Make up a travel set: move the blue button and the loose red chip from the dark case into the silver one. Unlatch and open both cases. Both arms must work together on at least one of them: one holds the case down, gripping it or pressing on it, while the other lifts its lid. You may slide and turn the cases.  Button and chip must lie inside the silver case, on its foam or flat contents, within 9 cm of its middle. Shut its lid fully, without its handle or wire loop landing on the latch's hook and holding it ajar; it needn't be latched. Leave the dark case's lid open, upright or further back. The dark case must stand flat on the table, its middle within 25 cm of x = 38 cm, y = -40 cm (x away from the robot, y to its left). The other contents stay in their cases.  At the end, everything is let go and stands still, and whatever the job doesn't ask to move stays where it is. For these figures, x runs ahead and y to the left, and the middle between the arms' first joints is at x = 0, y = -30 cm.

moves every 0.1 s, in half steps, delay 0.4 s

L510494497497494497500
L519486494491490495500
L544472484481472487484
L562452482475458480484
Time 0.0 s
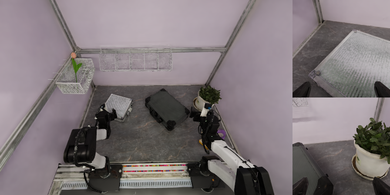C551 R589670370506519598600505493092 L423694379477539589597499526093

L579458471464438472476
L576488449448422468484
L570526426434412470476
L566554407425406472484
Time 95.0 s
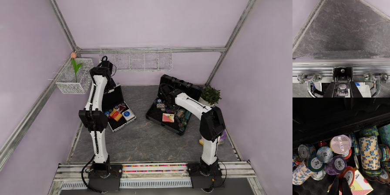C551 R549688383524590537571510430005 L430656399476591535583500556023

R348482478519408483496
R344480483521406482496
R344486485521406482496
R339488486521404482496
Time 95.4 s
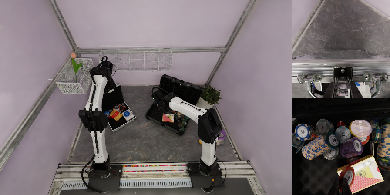C551 R533689378517588545588507453005 L430656399476591535583500556023

R330488489523402485496
R321486488523400489496
R317492482522400491496
R317498477520398492496
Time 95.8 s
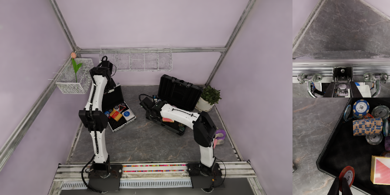C551 R509690372501584555600500499005 L430656399476591535583500556023

R315502475520396492496
R314500472520396492496
R333504473517404494496
R353508470515414495496
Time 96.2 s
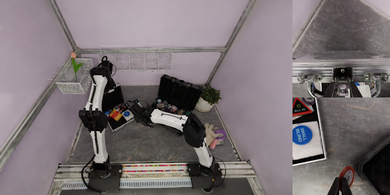C551 R484693369482580557589488545005 L430656399476591535583500556023

R398520475510436497496
R433530480506454500496
R462534486502470501496
R470528493502480507496
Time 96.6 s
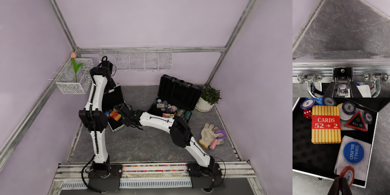C551 R459698365462578549558478578005 L430656399476591535583500556023

R474520495501486509496
R478516496500490511496
R477508498500492511496
R477502498498492510496
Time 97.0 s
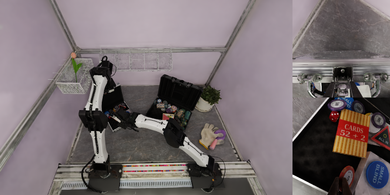C551 R451706363457579544540473588005 L430656399476591535583500556023

R478498496498492510496
R481498495499492508496
R482500496497492508518
R482498496497494508518
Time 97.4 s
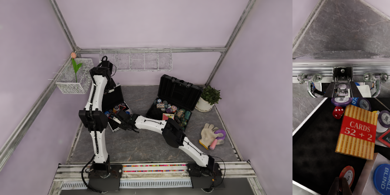C551 R450709363456579543538473588005 L430656399476591535583500556023

R483500494497494508514
R486498497497494508500
R490494498498496506500
R494494500
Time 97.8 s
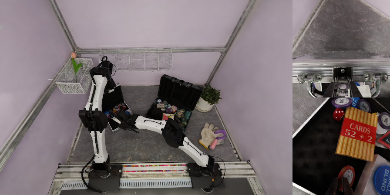C551 R450709363455578543538473588014 L430656399476591535583500556023

R501492498 L500500500500500500515
R505488498 L500500500500500500515
R514472492 L501496498501500503511
R522458487 L502500490497500503500
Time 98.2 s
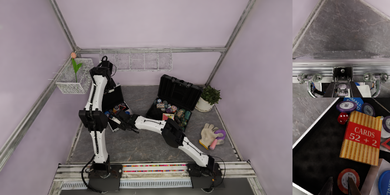C551 R448709362452578541537475590021 L430656399476591535583500556023

R534424478 L501496485500500506500
R547396470 L502490484503500510500
R571376464 L507484481507500511500
R588362462 L509482480508500514500
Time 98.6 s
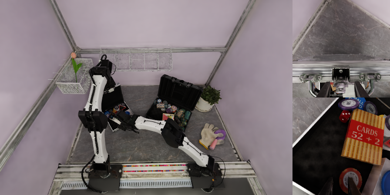C551 R448710362452578540536476590021 L429653400475589539582498557036

R616378462504502506505 L519492466511500517500
R633400468504502506505 L528504453513500517500
R646424475504500506506 L531512445508508524500
R646436485505502508500 L527508455508514531500
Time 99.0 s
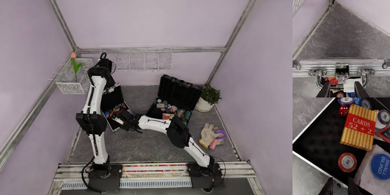C551 R456703357454579539536476590021 L429647399471584546582497556036

R646438490507502509505 L512518474494530547500
R643434487507500511500 L499534485477546562500
R641434481507498511506 L489542494463558572506
R642440480507498511500 L488546493454566579506
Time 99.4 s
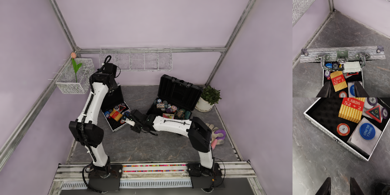C551 R478693349455581538535476591028 L435643390466576555585500553036

R641448477505498508505 L490542492453570583506
R640458473505496504500 L493540491450574584500
R610470474 L495540492450576584500
R582482475 L494538493450576584500
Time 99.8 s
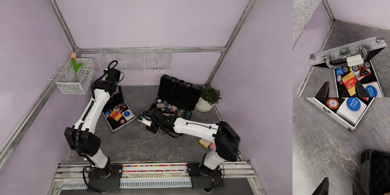C551 R503687347454579540537476590034 L435643387458568560591525534040

R544494478497494497500 L496540494451574582505
R528502482495496496500 L498540495451572580505
R516498485 L501538498459560566500
R515496488 L502536501466548552500
